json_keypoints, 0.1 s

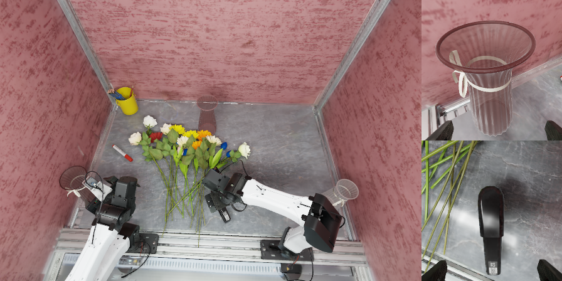R 159 -44 103, 17 13 -98, 45 -89 -4, 92. L 152 431 164, 44 83 -35, 88 -47 -1, 92. Camera -131 -8 988, 54 2 -84, 5 -100 1
{"right": {"points": [138.7, -59.5, 219.7, 133.9, 6.0, 104.7, 185.0, -94.0, 100.4]}, "left": {"points": [99.9, 330.9, 205.9, 202.0, 404.2, 164.0, 102.7, 456.9, 164.9]}}

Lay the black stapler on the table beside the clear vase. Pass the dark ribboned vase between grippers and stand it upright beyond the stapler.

{"right": {"points": [128.0, -58.9, 222.7, 115.1, -3.1, 103.2, 167.1, -102.7, 103.9]}, "left": {"points": [96.1, 333.7, 212.6, 195.3, 412.8, 174.5, 93.8, 460.9, 175.7]}}
